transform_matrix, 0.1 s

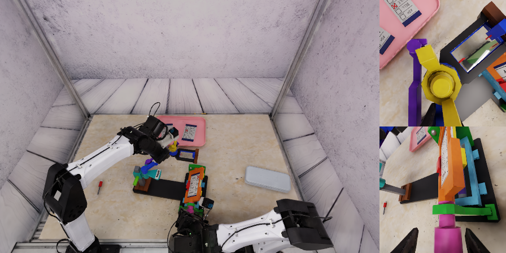R 122 -59 98, 78 25 -58, -15 -81 -56, 55. L 348 37 163, 29 -35 -89, -76 -65 1, 12. Camera -133 -67 892, 66 0 -75, 0 -100 0
right matrix: 0.611 -0.153 0.777 0.122 -0.526 -0.812 0.253 -0.059 0.592 -0.563 -0.577 0.098; gripper: 0.055
left matrix: 0.580 -0.759 0.295 0.348 -0.673 -0.651 -0.351 0.037 0.458 0.005 -0.889 0.163; gripper: 0.012

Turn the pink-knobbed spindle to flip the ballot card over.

right matrix: 0.640 -0.174 0.749 0.122 -0.363 -0.927 0.095 -0.072 0.678 -0.333 -0.656 0.095; gripper: 0.056
left matrix: 0.580 -0.759 0.295 0.349 -0.673 -0.651 -0.351 0.037 0.458 0.005 -0.889 0.162; gripper: 0.010
